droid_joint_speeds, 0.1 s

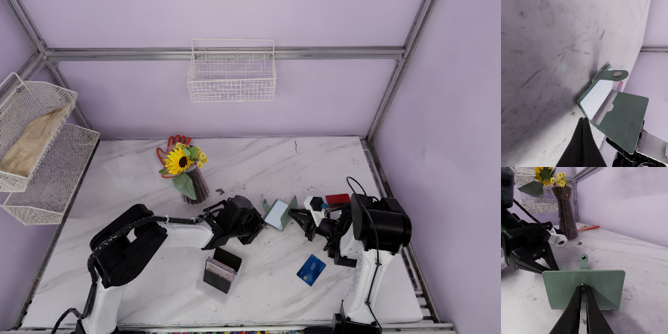R joints -10 120 27 76 -66 -15, 355 -207 63, 54 84 -12, 84 -54 -3, 4. L joints -49 122 68 11 5 -88, 334 -110 32, 42 -62 -67, 42 -52 75, 0. Camera -115 -65 882, 63 -1 -78, -2 -100 0

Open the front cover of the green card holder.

[0.01, 0.00, 0.01, 0.00, 0.01, 0.01, 1.00, 0.00, 0.00, 0.00, 0.00, 0.00, 0.00, 0.99]
